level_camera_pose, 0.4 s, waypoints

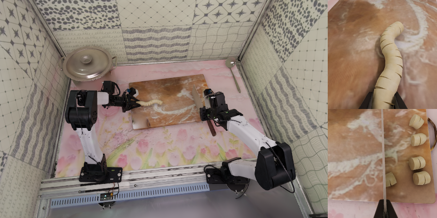R 229 838 487, -16 79 59, 98 4 21, 3. L -131 910 574, 85 48 21, 24 -1 -97, 25. Camera 944, 2 86 51, 100 -2 0
R557710372484579559598504521003 L467727394585548521524499403025

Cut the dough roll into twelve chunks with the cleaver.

R559708373489578562598500518000 L467727394585548521524500403025
